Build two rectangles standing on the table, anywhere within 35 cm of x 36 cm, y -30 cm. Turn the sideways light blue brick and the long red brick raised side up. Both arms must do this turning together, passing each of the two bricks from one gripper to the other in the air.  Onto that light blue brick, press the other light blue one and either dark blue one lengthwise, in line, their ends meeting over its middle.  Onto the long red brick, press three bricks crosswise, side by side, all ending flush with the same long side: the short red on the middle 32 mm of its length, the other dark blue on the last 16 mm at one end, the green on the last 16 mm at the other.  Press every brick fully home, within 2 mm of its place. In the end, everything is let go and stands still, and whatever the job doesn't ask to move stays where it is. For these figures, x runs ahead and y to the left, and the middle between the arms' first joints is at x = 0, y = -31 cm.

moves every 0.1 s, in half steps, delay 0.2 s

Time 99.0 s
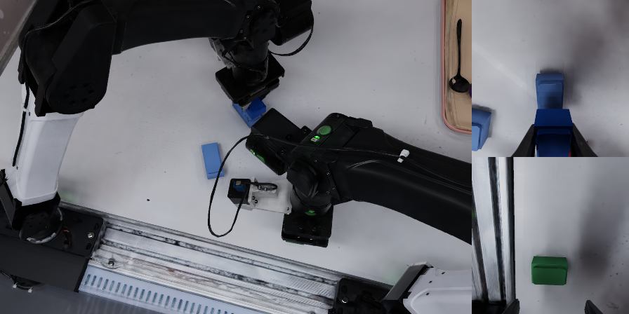C566 R521669295503600499517501599063 L500671353504600502584496554031

hold
hold
hold
hold
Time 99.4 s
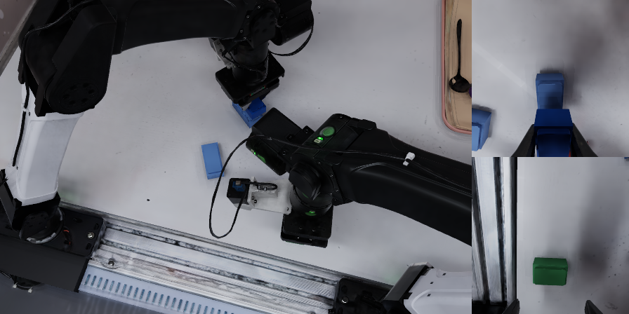C566 R520668295501600499516501599063 L500671353504600502584496554031

L507500496502500500490
L510500491
L513500488501498498490
L510506491
L505514495500496500490
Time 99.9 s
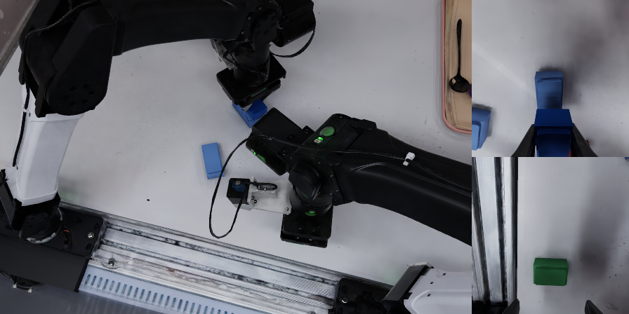C566 R520668295501600499516501599063 L501671353504600502584496554031

L501518498499496502490
L501520498
L501518498
L502510500
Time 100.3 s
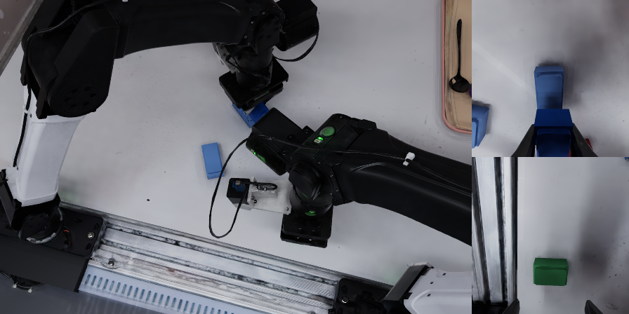C566 R520668295501600499517501599063 L501672351503600502584497554031

L502504501
L500504502
L502504501
L500504502
hold
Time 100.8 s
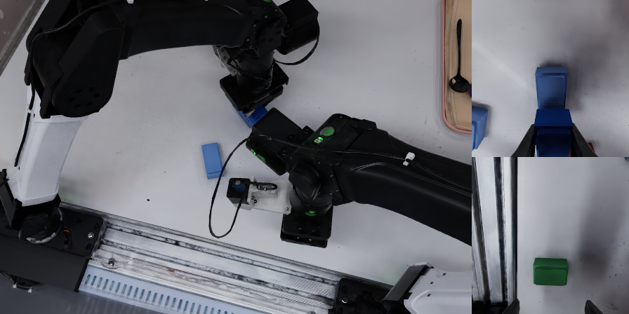C566 R520668295501600499517501599063 L502673351502600501584498555031

L498504500
L498504499
L495504497
L495504497
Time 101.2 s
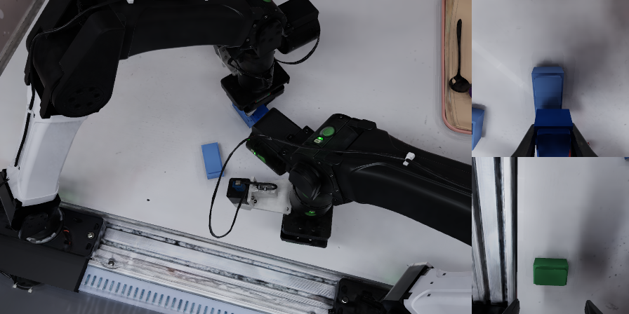C566 R520668295501600499517501599063 L502673351503600502583496555031

L498502499
hold
hold
hold
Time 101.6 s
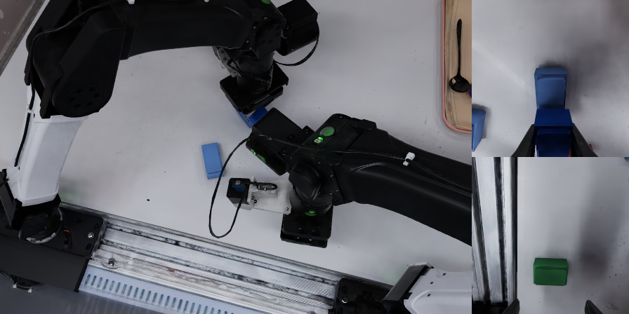C566 R520668295501600499517501599064 L502674351502600501583497555031

L498506500499500502490
L498514499
L498514499
L496518499497500505490
L495520497497500505490
L493524498495500505490
L493522498497500505490
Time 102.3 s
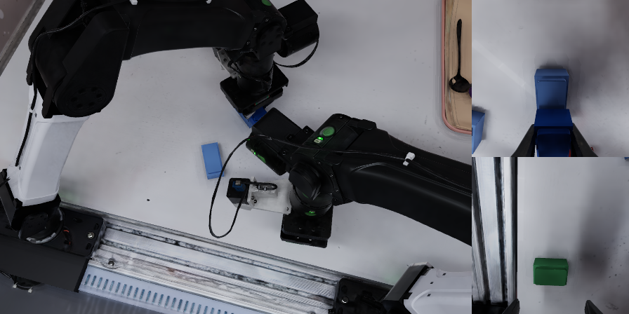C566 R520668295501600499517501599064 L501675351501600501583498555031

L493524496496500507490
L495524495495500505490
L493524498495500505490
L495524497495500505490
L495524495495500505490
L495524495495500505490
L495522495497500505490
L495522495497500505490
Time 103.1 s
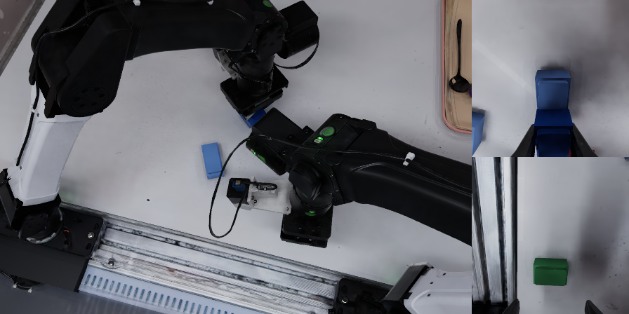C566 R520668295501600499517501599064 L501675351501600500583499555031

L495522495497500505490
L493522498497500505490
L493522498497500505490
L493518498
L495514495
L495514495
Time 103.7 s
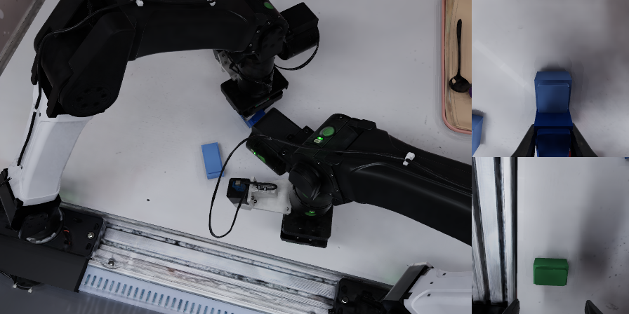C566 R520668295501600499517501599064 L501676351500600500583500555031

L495514495
L493514498
L493514498
L493514498
L495514495
L495514495
L495514495
L495514495
R498518499 L498506499499500502490
R497538497 L500496502500500500490
R499552496500502500500 L500498500500500500519
R501556496 L500498500500500500519
R496548501 L500470500500500500513
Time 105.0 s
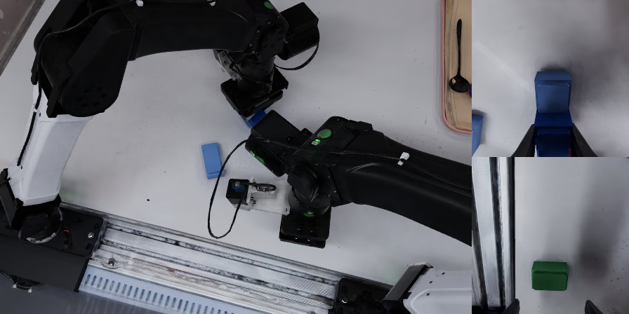C566 R520671295502600499517501599064 L501677351500600500583500555033

R493542504 L502432501
R493532504 L490402511503496495500
R495524503 L476386521504492493500
R496516501 L467392517503490495500
